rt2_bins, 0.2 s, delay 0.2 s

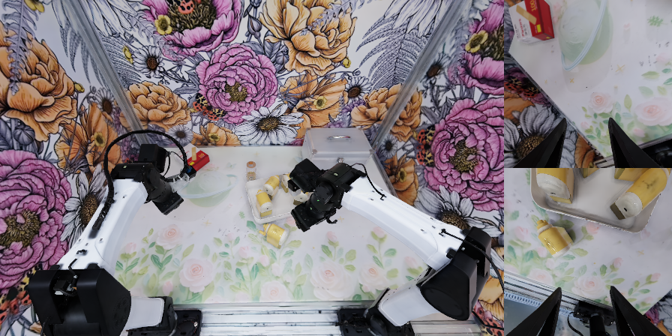R 251 -120 176, 13 3 -99, 48 -88 3, 66. L 319 318 191, 33 4 -94, -68 -68 -27, 57. Camera -62 58 798, 65 -1 -76, -1 -100 0

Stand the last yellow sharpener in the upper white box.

0 130 145 127 126 132 153 74 127 131 128 128 129 128 98
